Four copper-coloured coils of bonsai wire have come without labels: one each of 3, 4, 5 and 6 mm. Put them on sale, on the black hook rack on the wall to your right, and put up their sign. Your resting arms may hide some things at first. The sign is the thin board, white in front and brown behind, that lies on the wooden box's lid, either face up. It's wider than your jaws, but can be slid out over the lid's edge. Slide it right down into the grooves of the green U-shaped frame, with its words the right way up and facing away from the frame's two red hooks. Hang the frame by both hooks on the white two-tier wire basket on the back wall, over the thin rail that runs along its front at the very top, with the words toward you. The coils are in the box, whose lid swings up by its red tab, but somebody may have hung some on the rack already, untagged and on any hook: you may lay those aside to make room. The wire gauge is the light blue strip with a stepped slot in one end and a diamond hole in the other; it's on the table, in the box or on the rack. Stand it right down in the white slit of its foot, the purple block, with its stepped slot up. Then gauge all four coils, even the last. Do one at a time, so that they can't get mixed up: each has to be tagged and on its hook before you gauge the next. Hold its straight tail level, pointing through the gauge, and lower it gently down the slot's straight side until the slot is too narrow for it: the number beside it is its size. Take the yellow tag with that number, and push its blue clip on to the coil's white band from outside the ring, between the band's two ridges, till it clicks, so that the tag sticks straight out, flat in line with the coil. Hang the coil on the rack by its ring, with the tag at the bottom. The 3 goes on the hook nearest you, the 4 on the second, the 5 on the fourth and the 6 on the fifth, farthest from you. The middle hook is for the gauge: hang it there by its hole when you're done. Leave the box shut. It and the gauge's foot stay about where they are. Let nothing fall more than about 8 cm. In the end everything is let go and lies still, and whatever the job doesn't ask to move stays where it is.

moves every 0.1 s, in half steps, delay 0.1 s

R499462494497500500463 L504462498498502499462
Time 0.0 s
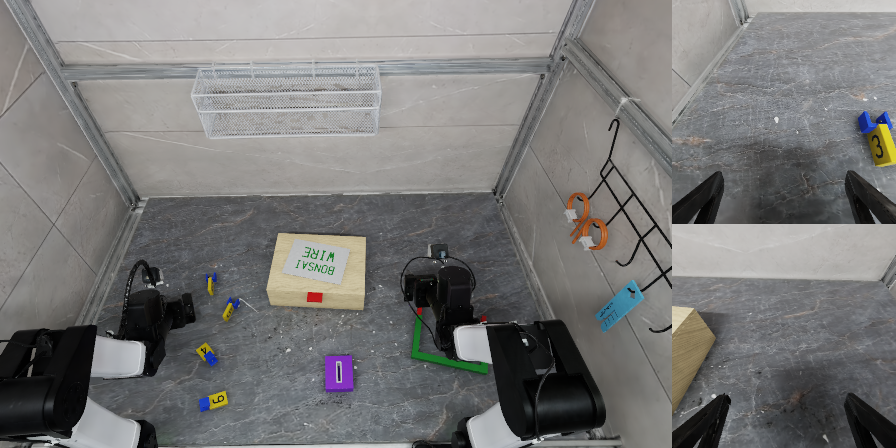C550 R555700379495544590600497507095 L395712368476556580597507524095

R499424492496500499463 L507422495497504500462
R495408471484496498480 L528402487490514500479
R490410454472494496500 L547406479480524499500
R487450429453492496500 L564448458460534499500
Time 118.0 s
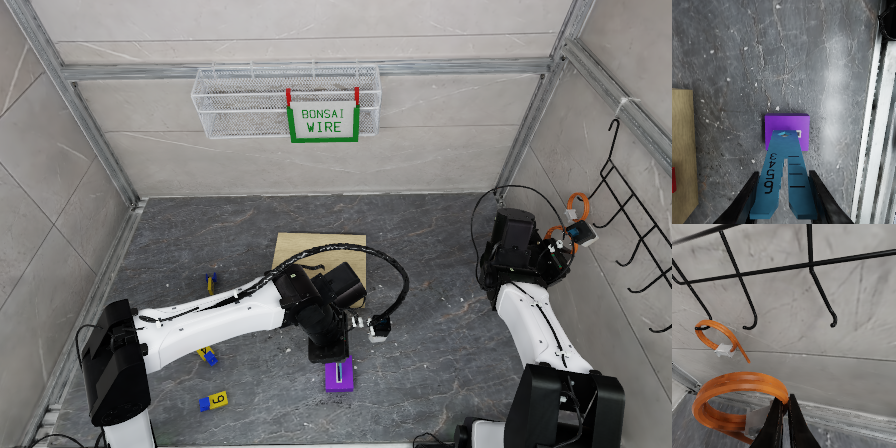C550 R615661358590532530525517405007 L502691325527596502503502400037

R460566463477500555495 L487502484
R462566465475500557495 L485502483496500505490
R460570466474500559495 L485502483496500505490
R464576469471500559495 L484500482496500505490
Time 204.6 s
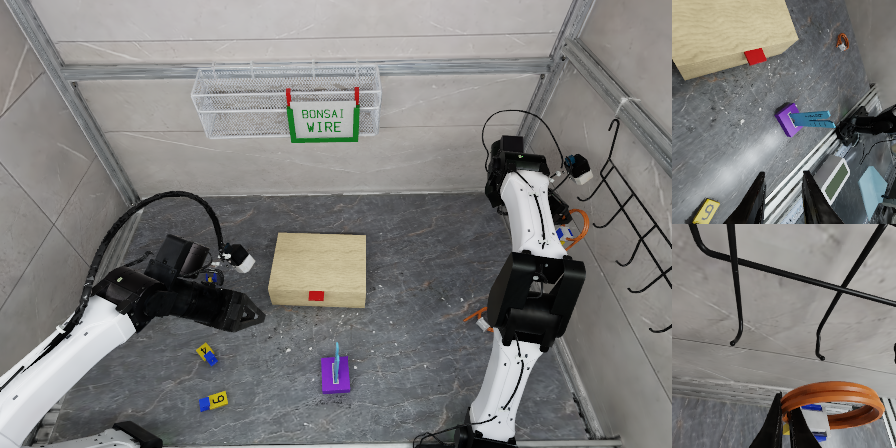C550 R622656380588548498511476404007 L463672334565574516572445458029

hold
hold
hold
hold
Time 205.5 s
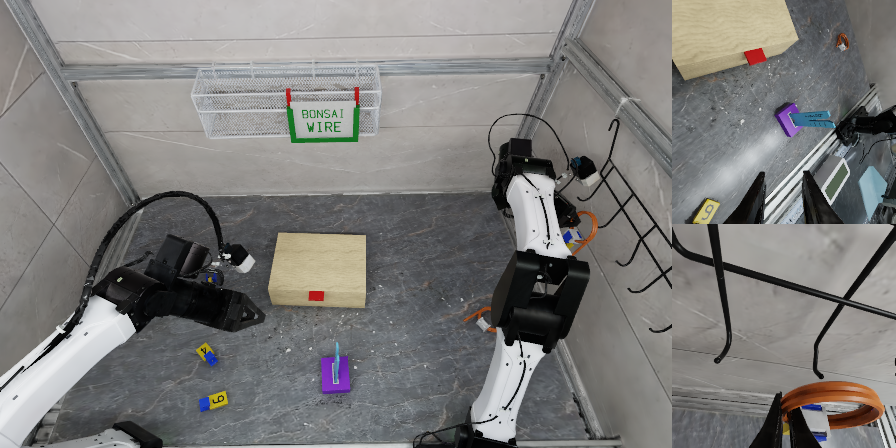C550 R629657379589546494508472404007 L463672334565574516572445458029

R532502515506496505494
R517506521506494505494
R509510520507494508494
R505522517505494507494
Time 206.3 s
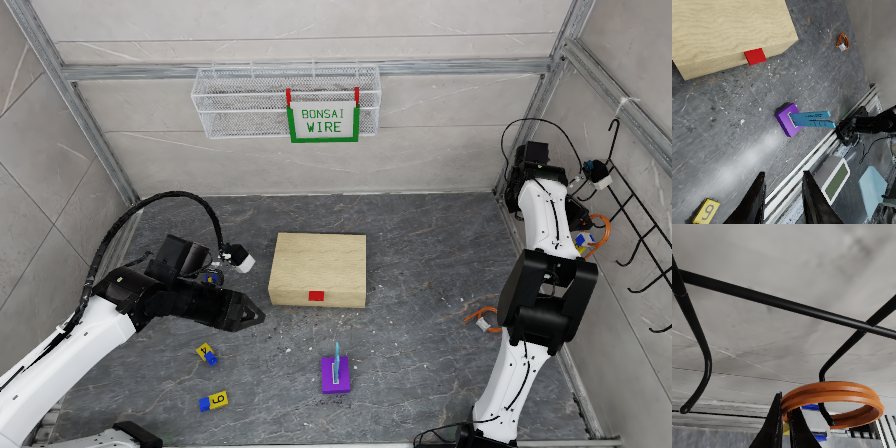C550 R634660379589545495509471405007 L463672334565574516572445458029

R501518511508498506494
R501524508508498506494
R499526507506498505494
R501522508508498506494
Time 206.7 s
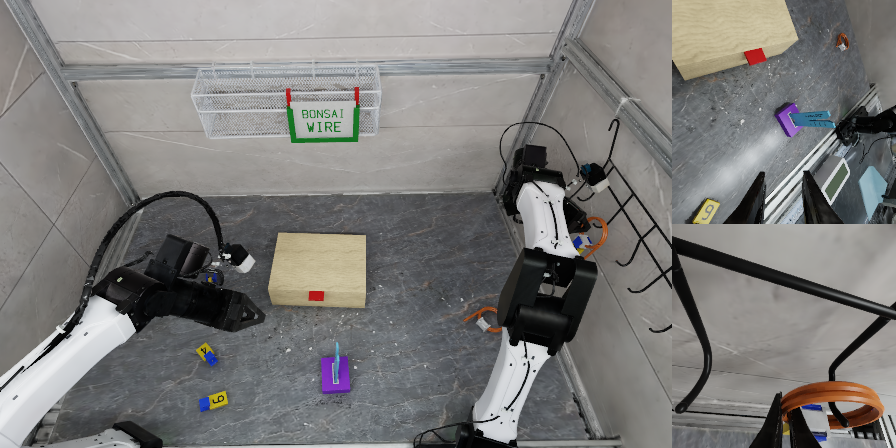C550 R634663380589546494509471405007 L463672334565574516572445458029

R501510508509498505494
R499504507508498506494
R498504506508498506494
R498504506507498508494
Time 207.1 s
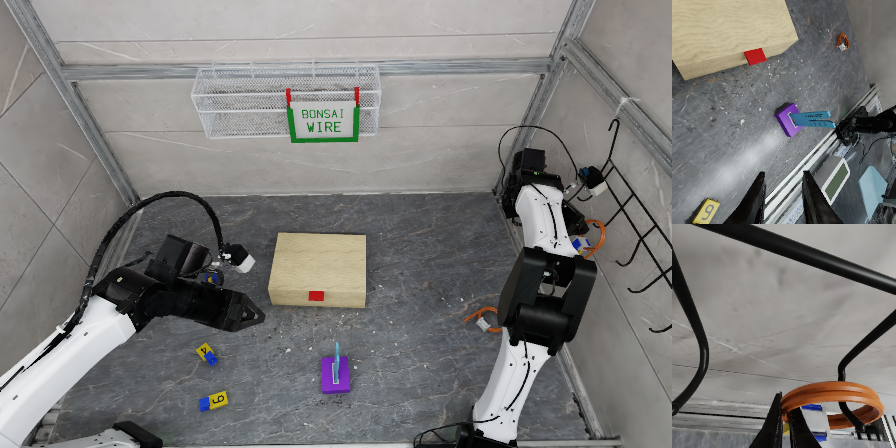C550 R634664380589545495509472404007 L463672334565574516572445458029

R498504506507498508494
R498504506507498508494
R498504506507498508494
R498504506506498505494
R498502506506498505494
R496502505505496507494
R496504505505498507494
R498504506
R499504504
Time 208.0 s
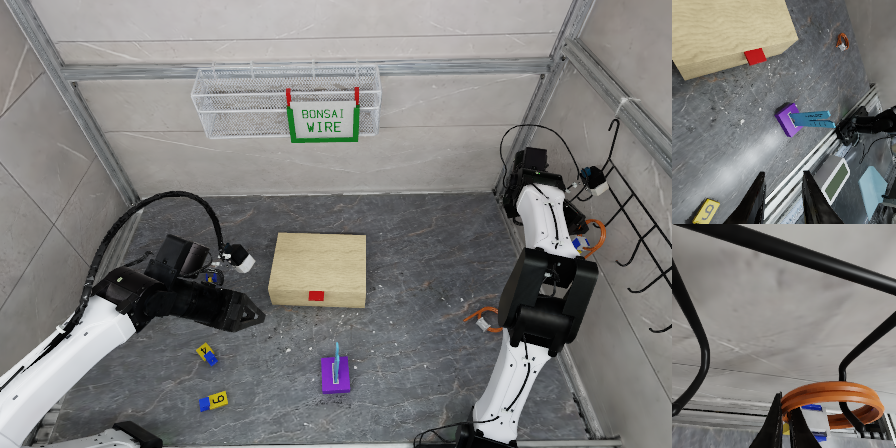C550 R634664380588547497510475404007 L463672334565574516572445458029

R499504502
R500504500
R500504500
R500504500
R500504500
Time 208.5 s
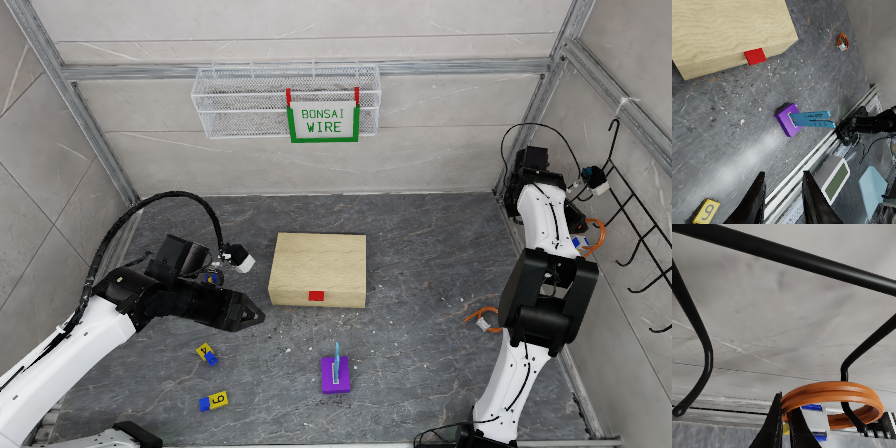C550 R634664381588548497510476403007 L463672334565574516572445458029

hold
R500504500
R500504500
hold
R500504500497500498514
R500504500497500498513
R500504500498500499511
R501496496
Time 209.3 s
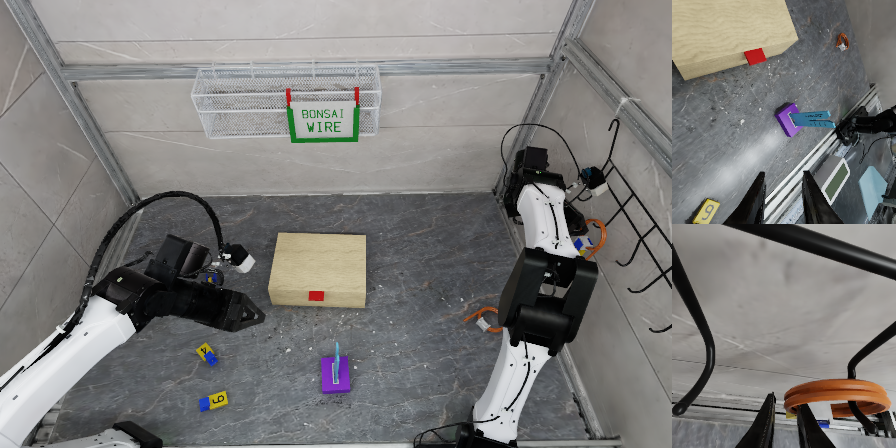C550 R634665381587549498511476404019 L463672334565574516572445458029

R501494496
R501494496
R501494496
R501494496
R502494497
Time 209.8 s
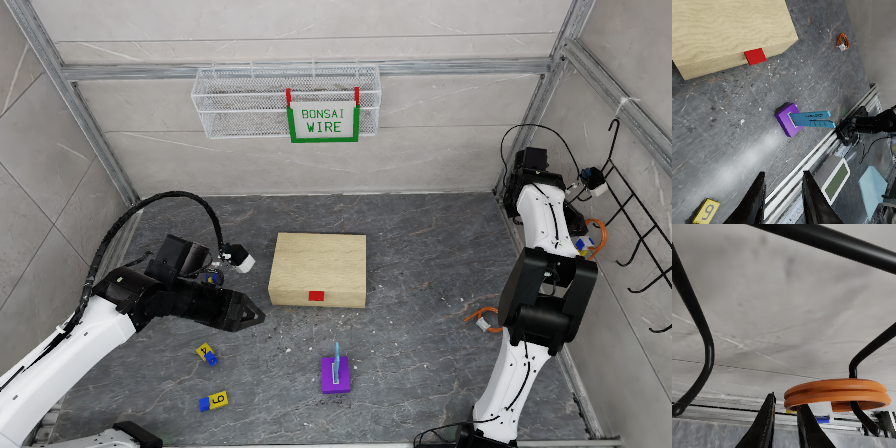C550 R634665381587549497511475404019 L463672334565574516572445458029

R501494498
R488492498
R474492497500500497500
R460490496
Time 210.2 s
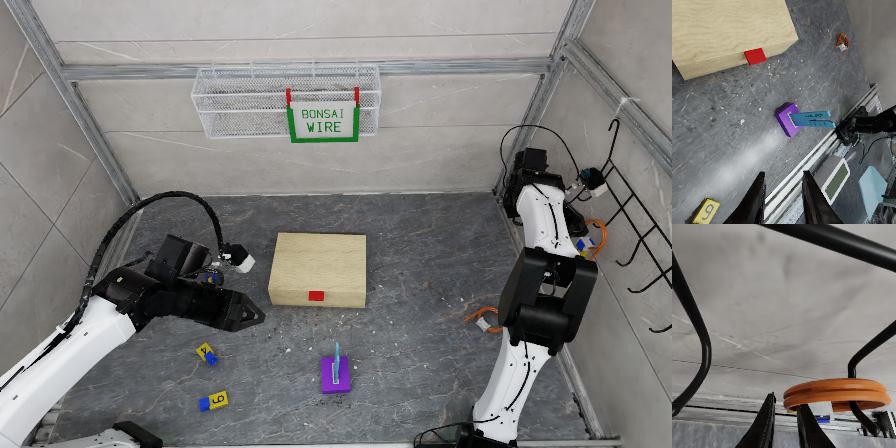C550 R634665381587548497510475404019 L463672334565574516572445458029

R448490495498500496500
R441488494
R445486492
R457482486
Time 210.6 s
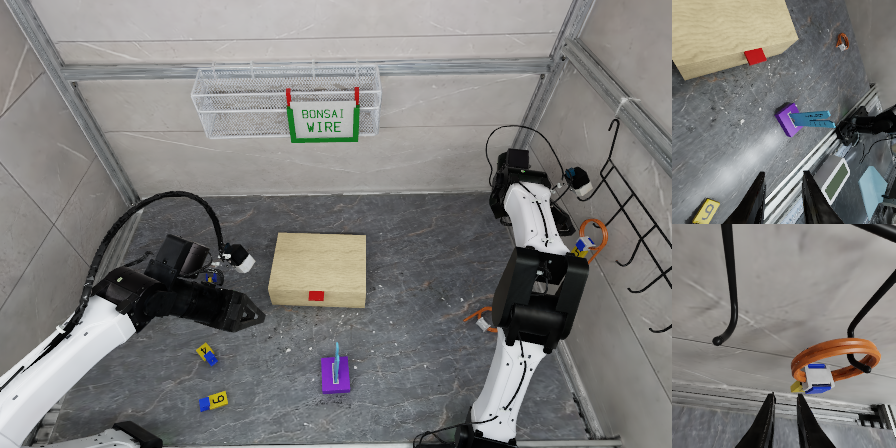C550 R625666382587548498513473404019 L463672334565574516572445458029

R470478486502506497500
R476474489502506497500
R481472492504504495500
R481476495502504494500
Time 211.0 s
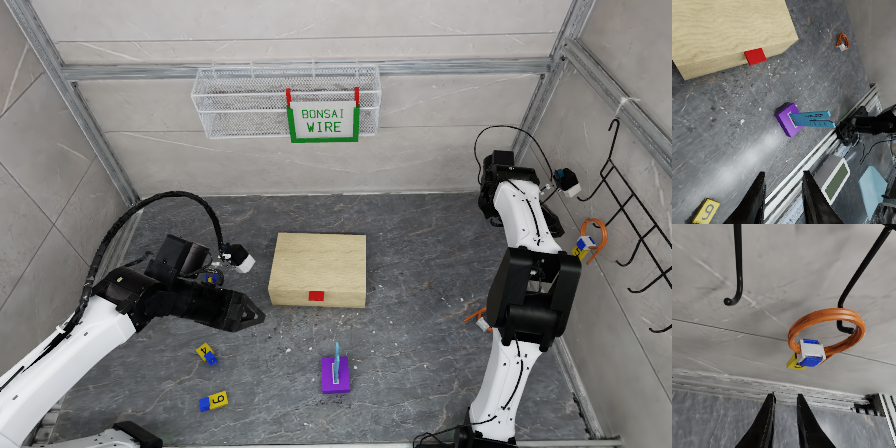C550 R621665381587549497512474404019 L463672334565574516572445458029

R481482495501504496500
R481480495501504496500
R487484497501502496500
R491488498
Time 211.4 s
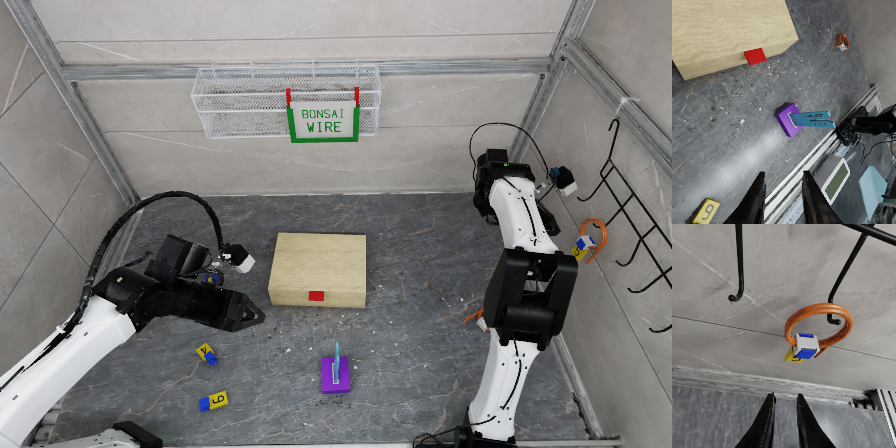C550 R618663380587549497511475404019 L463672334565574516572445458029

R496490499
R498490499499502494500
R498490499
R498490499
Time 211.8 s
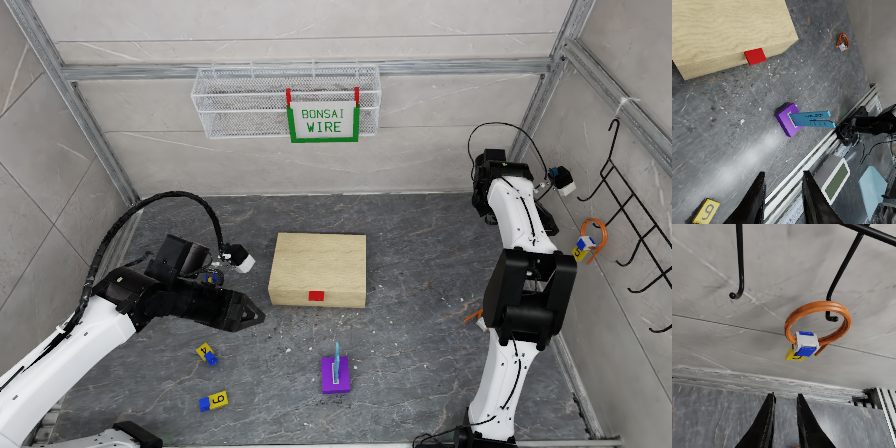C550 R617663380587549497511474404019 L463672334565574516572445458029

R498492499
R500494500
R502496501
hold
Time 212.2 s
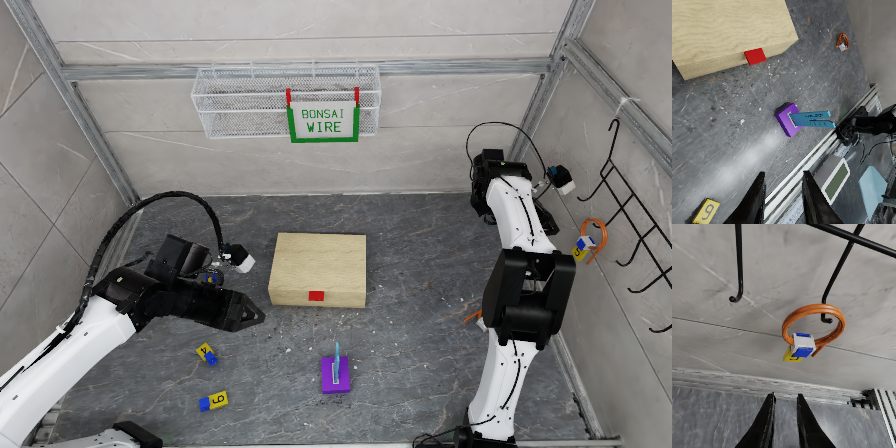C550 R617662380588547496510474404019 L463672334565574516572445458029

hold
hold
hold
R495518491496490512500
R488536480491480524500
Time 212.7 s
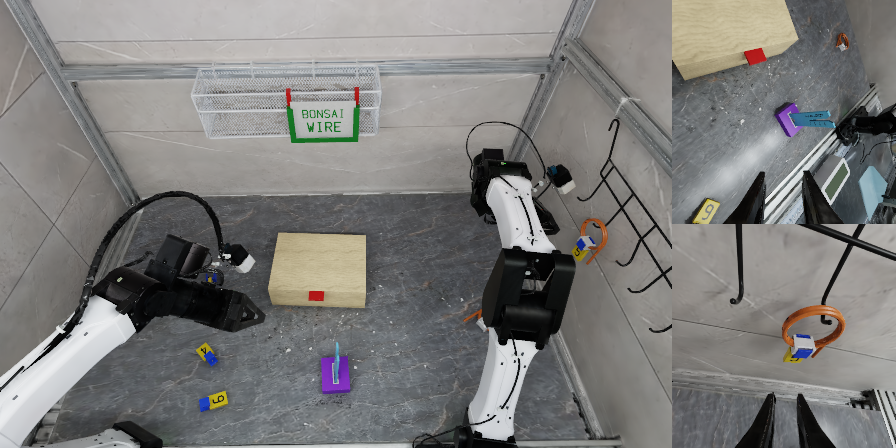C550 R617662380588547496510474404019 L463672334565574516572445458029

R484552469487470533500
R479546468491464541500
R480536474496462543500
R479540478498460544500
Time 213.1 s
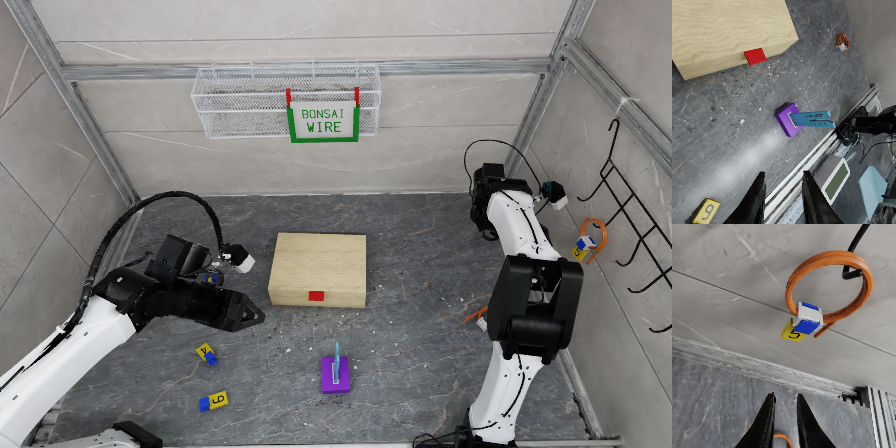C550 R615672374581559501527466410019 L463672334565574516572445458029

R476550481497458546500
R472556483494456546500
R470556484494456546500
R470554484496456547500
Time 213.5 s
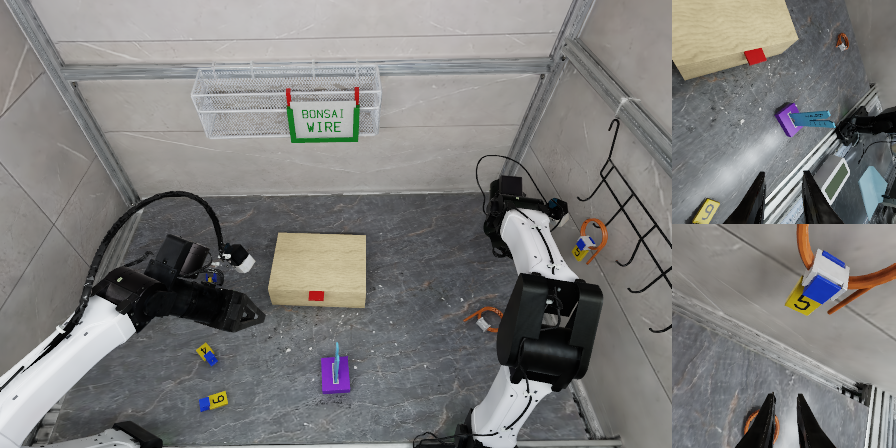C550 R613680368566574508547467418019 L463672334565574516572445458029

R465552483496454547500
R465550483497454546500
R462548483498454547500
R462548483498452547500
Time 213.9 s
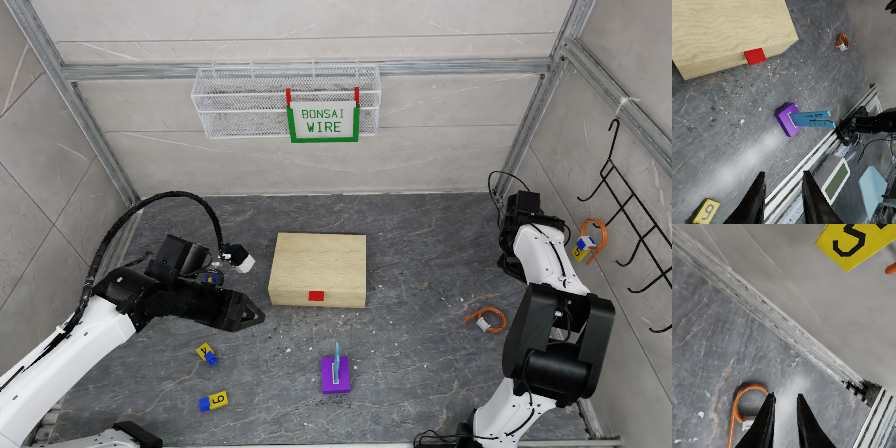C550 R610690362548587510565472430019 L463672334565574516572445458029

R461548482498452547500
R459548481498452547500
R458544482500454546500
R460538486501458541500
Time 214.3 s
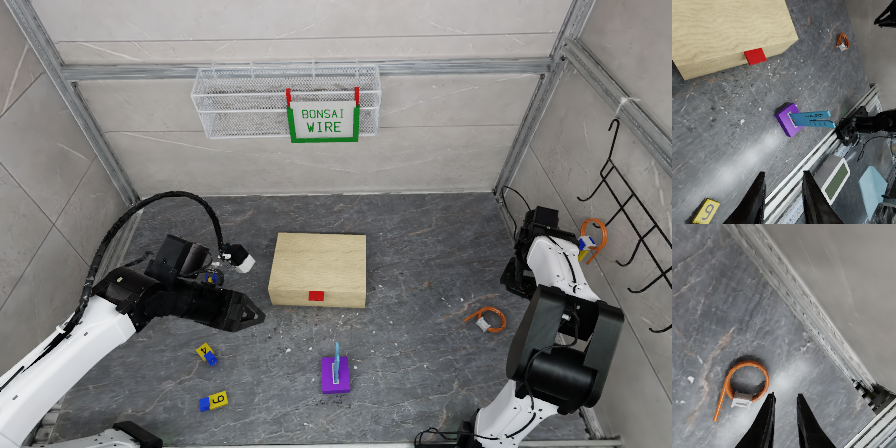C550 R608698357528595511580483443019 L463672334565574516572445458029

R462534487501462537500
R465526493502472530500
R466528491500476526500
R467528490500478526500
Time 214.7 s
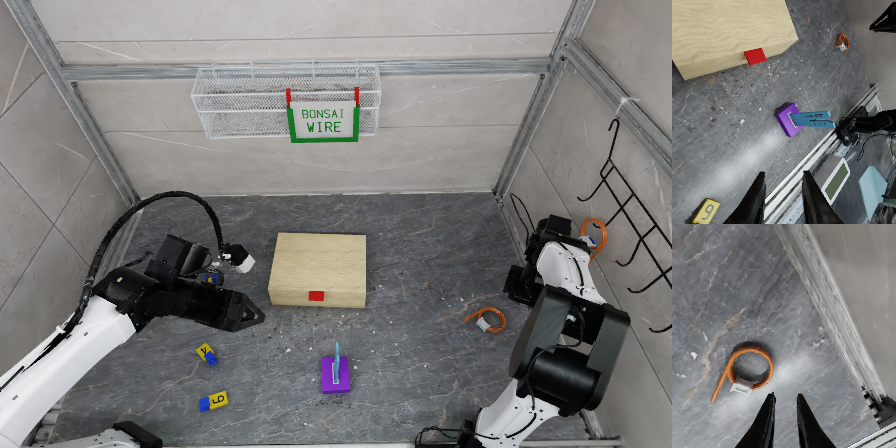C550 R606700356517598513588491453019 L463672334565574516572445458029

R470532486499480524500
R472532483499482524500
R471530485499482524500
R471528485499482524500
